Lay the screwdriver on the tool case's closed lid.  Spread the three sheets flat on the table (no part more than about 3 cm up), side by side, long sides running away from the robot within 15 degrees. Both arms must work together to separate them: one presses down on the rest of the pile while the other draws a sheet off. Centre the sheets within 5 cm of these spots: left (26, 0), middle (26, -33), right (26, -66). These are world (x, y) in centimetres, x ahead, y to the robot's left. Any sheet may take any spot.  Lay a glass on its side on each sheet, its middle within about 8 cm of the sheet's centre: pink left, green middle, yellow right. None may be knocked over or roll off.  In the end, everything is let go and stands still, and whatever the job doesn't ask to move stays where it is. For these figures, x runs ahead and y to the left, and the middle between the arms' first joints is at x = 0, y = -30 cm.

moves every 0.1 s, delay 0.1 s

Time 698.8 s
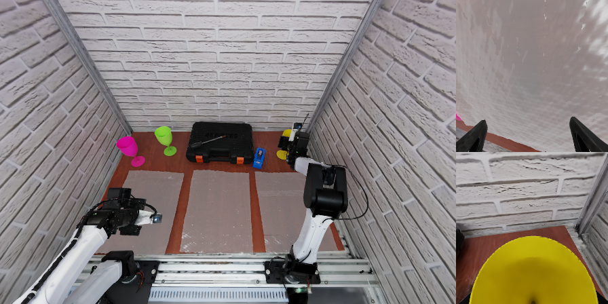C550 R589665412514539591599500485081 L412686318501592538491538408089

R491413484502499493490
R490416480500499493490
R490421472498499493490
R491427467496499493490
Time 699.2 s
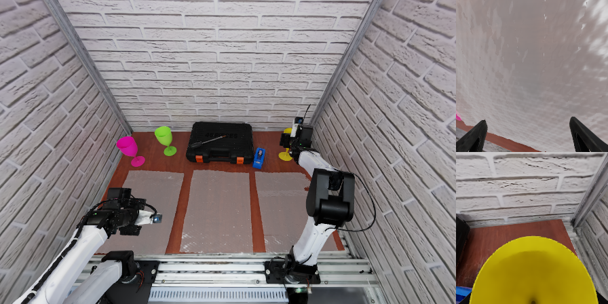C550 R587656406514551585599495486081 L412686318501592538491538408089

R494431460495499493490
R496434456494499493490
R497439451493499493490
R498443447492499493490
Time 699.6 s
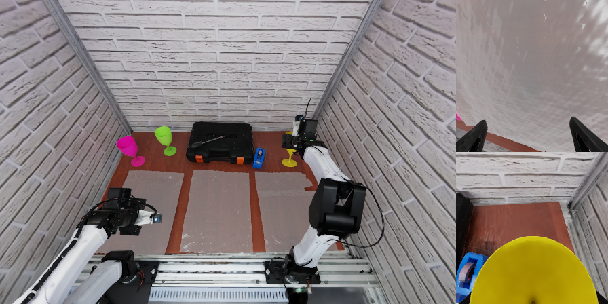C550 R586652395515565574599491489081 L412686318501592538491538408089

R499452442490499495490
R500459439488499496490
R499470436485498498490
R499479434482499499490
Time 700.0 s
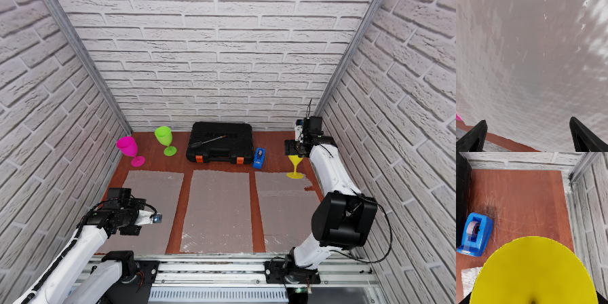C550 R584650375514583554599488494081 L412686318501592538491538408089

R497494433478500502490
R493505433474501504490
R490516439472502506490
R489525447470503508490
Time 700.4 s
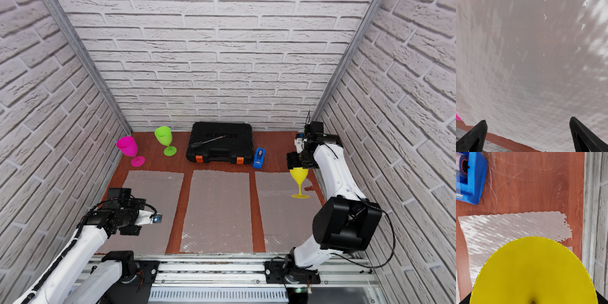C550 R582656356510596527600491497081 L412686318501592538491538408089

R494528466475502506490
R497526482482501503490
R500520494490500501490
R500518500493500501490
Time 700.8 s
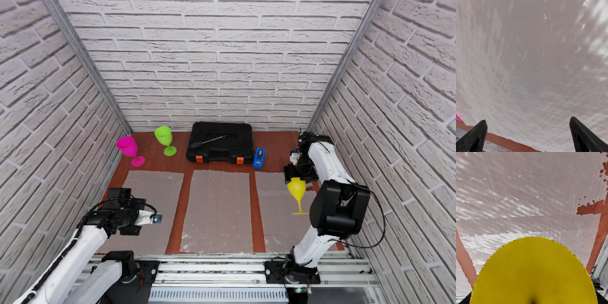C550 R580671344502600491600497498081 L412686318501592538491538408089

R500520502494500501490
R500522502493500501490
R501521503494500500490
R501521505495500500490
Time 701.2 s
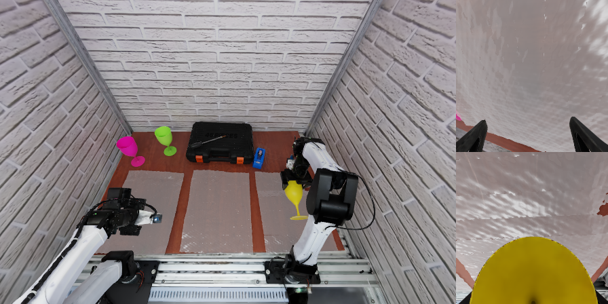C550 R580683343500597476600500498081 L412686318501592538491538408089

R501517506496500500490
R501514508498500500490
R501507511501500499490
R502504512503500499490
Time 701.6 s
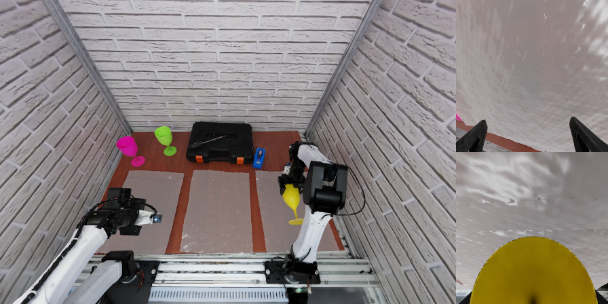C550 R580690341498594465600502498081 L412686318501592538491538408089

R502507512503500499490
R501509512503500499490
R501509511504500499490
R501509511505500499490
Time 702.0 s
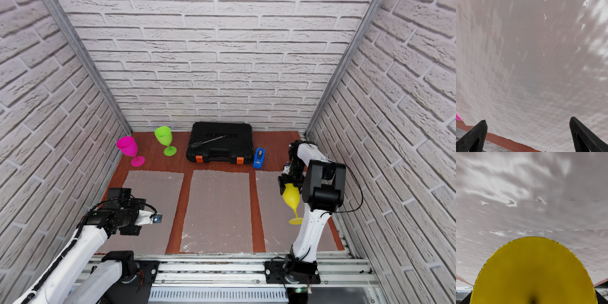C550 R580690341497593462600502498081 L412686318501592538491538408089

R501509511505500499490
R501509511505500499490
R501509511505500499515
R501509512506500499515
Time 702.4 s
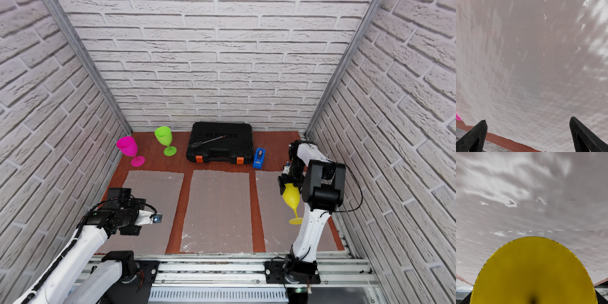C550 R580691341497592462600502498083 L412686318501592538491538408089

R501508512506500498511
R501496510507500498500
R501489508506500499500
R501488505504500499500
